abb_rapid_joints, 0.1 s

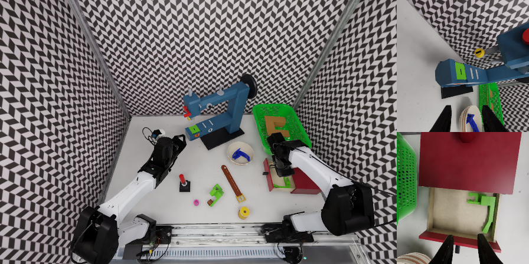R joints 10 80 58 -64 21 96, 248 -323 122, 11 -35 -93, -99 -7 -10, 33. L joints -24 67 40 7 -6 -61, 364 162 230, 89 -29 -34, 13 -57 81, 36. Camera -120 72 884, 63 1 -78, -1 -100 -2
T_ROB_R: MoveAbsJ [10.1,80.0,58.4,-64.0,21.3,96.2], vmax, fine, tool0;
T_ROB_R: g_MoveTo 32.7;
T_ROB_L: MoveAbsJ [-24.2,66.9,40.3,6.8,-5.8,-61.3], vmax, fine, tool0;
T_ROB_L: g_MoveTo 35.6;

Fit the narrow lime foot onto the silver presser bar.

T_ROB_R: MoveAbsJ [5.2,78.9,56.7,-67.9,19.3,96.8], vmax, fine, tool0;
T_ROB_L: g_MoveTo 35.7;
